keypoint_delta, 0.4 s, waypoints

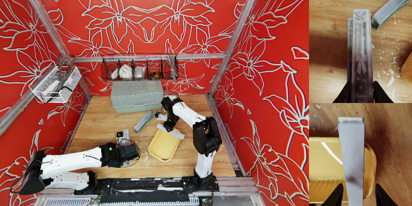R 87 753 452, -1 100 3, 51 -2 86, 49. L -189 734 292, -5 82 57, 99 -5 16, 32. Camera 859, -2 74 67, 100 3 0

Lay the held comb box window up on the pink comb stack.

R498508496504497484506501493 L494501499480500501494494503
